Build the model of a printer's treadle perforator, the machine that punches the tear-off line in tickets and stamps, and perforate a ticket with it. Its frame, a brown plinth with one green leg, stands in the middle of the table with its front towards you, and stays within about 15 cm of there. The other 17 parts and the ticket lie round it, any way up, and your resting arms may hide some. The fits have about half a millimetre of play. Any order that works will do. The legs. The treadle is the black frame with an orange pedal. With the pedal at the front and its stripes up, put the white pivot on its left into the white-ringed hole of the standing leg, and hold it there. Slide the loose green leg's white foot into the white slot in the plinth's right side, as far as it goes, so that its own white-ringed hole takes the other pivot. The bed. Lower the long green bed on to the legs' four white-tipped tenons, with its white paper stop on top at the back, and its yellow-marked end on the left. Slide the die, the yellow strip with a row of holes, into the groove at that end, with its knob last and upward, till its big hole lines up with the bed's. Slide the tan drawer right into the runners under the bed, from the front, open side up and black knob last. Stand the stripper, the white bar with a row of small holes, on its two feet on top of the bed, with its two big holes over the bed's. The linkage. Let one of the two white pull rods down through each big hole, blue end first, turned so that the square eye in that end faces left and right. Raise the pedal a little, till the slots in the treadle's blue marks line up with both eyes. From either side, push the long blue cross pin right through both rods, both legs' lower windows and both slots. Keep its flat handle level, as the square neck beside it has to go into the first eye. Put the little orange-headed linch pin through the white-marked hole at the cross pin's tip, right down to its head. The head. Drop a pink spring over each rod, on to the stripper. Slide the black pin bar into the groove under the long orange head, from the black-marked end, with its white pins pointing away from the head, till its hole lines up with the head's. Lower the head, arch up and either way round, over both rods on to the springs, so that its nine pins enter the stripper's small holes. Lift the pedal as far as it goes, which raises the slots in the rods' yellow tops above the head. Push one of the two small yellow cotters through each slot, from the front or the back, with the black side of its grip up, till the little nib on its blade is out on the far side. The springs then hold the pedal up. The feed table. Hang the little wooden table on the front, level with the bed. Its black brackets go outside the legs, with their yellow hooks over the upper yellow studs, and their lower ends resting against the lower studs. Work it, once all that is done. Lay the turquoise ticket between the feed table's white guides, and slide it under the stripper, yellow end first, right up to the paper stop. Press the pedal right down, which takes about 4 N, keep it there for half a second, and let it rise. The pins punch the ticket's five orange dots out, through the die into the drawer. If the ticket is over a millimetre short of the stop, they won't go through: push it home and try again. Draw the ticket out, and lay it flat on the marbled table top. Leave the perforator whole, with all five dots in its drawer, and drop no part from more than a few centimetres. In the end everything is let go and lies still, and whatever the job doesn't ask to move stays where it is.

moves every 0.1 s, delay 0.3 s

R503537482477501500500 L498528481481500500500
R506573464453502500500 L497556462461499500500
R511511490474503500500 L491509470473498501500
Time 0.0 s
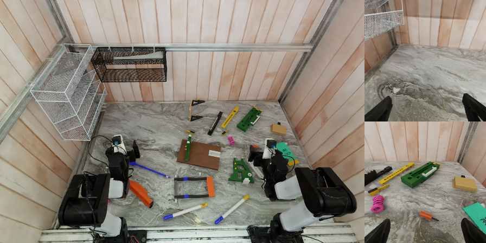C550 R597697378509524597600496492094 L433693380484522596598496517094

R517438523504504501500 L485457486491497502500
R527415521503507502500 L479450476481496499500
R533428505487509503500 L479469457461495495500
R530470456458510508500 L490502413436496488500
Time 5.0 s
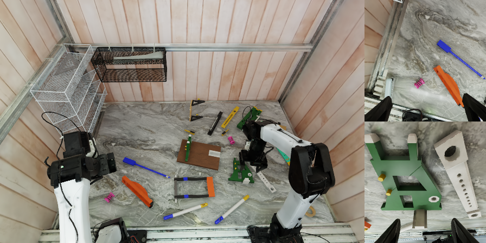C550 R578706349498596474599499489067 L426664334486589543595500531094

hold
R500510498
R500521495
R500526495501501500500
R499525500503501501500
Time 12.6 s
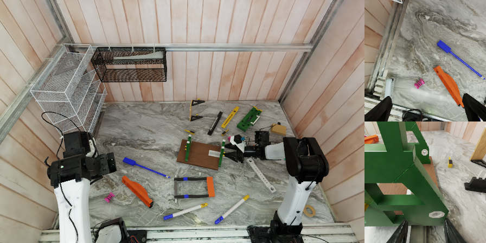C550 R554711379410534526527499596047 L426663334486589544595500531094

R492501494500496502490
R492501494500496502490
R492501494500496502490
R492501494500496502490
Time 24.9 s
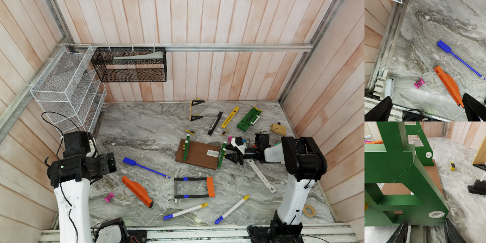C550 R553711378407528524525499597048 L426663334486589544595500531094

hold
hold
hold
R501502501
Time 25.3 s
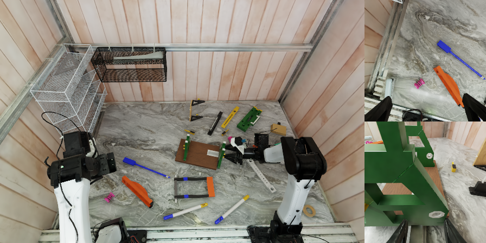C550 R552710378407528524525499597047 L426663334486589544595500531094

R501502501
hold
hold
hold
hold
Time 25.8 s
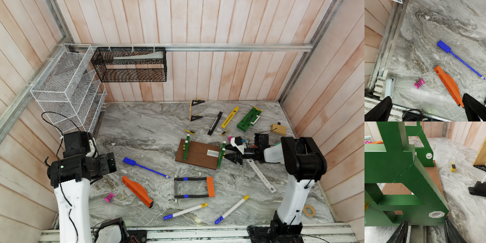C550 R552710378407528524525499597047 L426663334486589544595500531094

R499500500
R498501500
R497501500
R496501501
R496501501
R496501501
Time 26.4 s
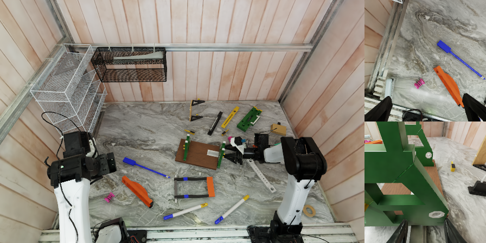C550 R552711378408529525525499597047 L426663334486589544595500531094

R496501501
R494502501
R493501502
R492501502
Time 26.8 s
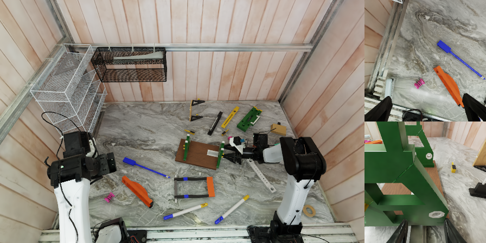C550 R551711378408529525525499597048 L426663334486589544595500531094

R494501502
R496501501
R498501501
R498501501
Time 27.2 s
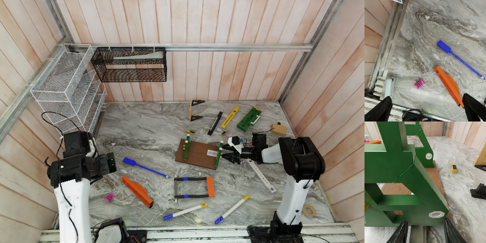C550 R550711378408530525526499597047 L426663334486589544595500531094

R498501501
R498501501
R498501501
hold
hold
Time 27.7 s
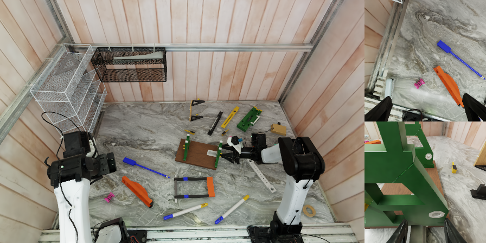C550 R549711379408530525526499596048 L426663334486589544595500531094

hold
hold
hold
hold
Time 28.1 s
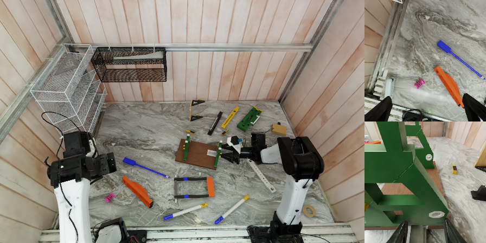C550 R549711379408529525526499597048 L426663334486589544595500531094

R499501500
R498501500
R498500500
hold
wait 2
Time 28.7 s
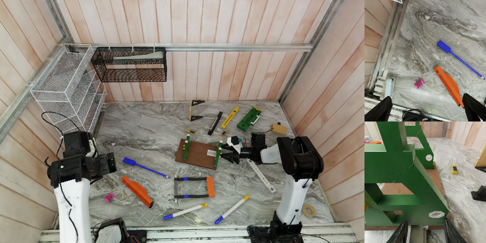C550 R549711379407529525526499597048 L426663334486589544595500531094

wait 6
R499501501500500499504
R500501500
R500500500
R501500500500500500490
hold
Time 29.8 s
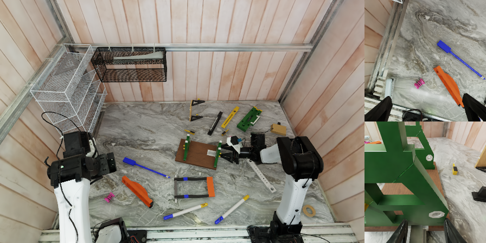C550 R548711379407529525525499597048 L426663334486589544595500531094

R501500500500500500514
R501500500500500500514
R501501500500500500510
R502502499
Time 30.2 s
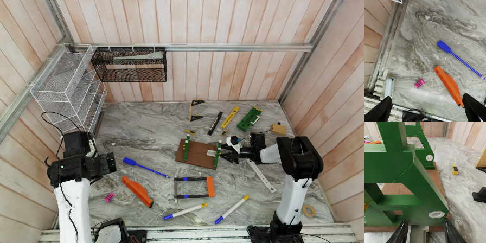C550 R548711379407529524525499597049 L426663334486589544595500531094

R502502499
R502501499
R502510490495499498500
R503518480492496496500
R514512481490498497500
R525501485489501500500
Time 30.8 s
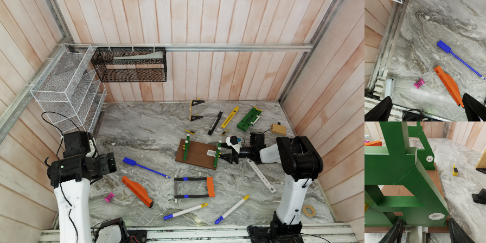C550 R548710379407529524525498597060 L426663334486589544595500531094

R527495482487502502500
R526486482489503503500
R518481472487501502500
R514481461483500502500
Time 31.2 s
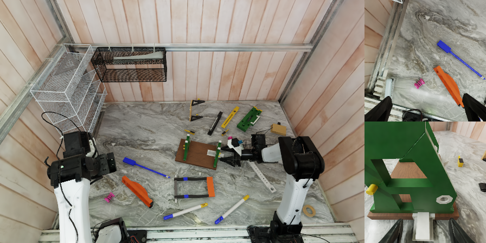C550 R552714376408533521524504597060 L426663334486589544595500531094

R510481449482500496495
R509483441481501490495
R499487437487498480493
R492492437492494472500
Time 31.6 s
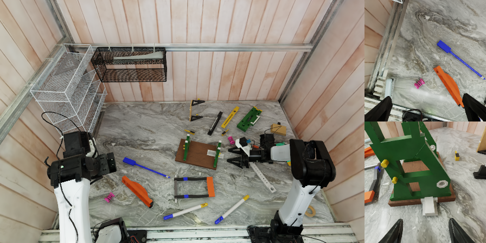C550 R559709370409535521527514595059 L426663334486589544595500531094

R483501441492495468494
R480507445489499467500
R472509454495502470493
R465507462501502473494
